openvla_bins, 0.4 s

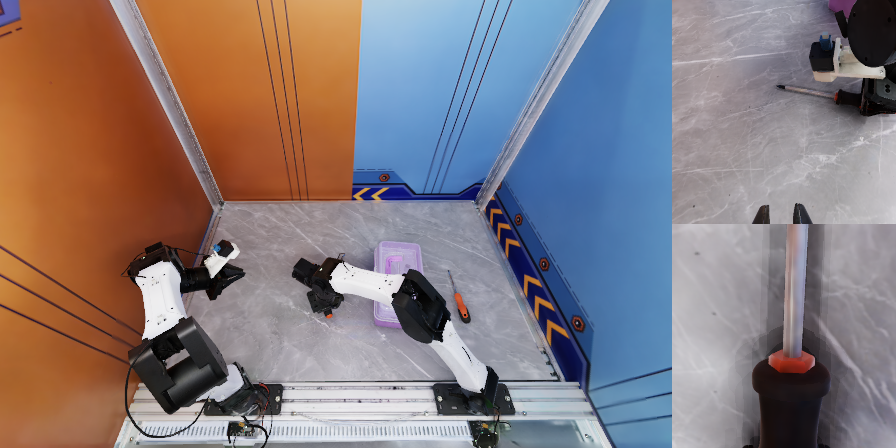R -36 268 909, -4 55 83, 92 -30 25, 28. L -267 137 760, 66 1 75, 58 62 -52, 11. Camera 880, 0 -65 -76

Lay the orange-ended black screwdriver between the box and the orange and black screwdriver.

162 90 77 149 122 133 58 128 128 128 128 128 128 30
